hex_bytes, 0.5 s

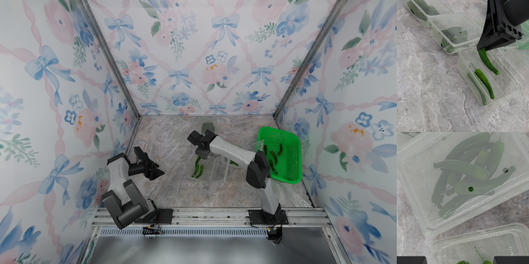R 10 792 435, 4 91 42, 83 20 -52, 16. L -219 758 331, 80 41 44, 59 -39 -71, 74. Camera 886, 0 78 62, 100 1 0

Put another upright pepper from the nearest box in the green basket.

7FF7F88038067FB807CFB800800800800800800000
